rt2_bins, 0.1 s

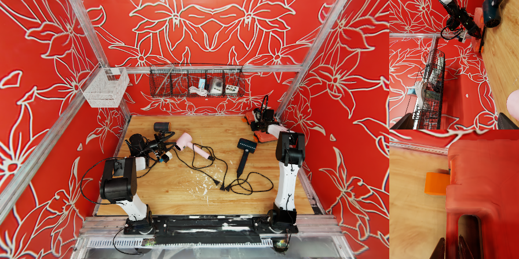R 608 -341 43, 68 14 -72, 18 -98 -1, 12. L 369 185 210, 42 -91 -1, -1 0 -100, 85. Camera -137 68 877, 65 0 -76, -1 -100 -1

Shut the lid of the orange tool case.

0 128 128 128 128 128 128 230 128 128 128 128 128 128 31
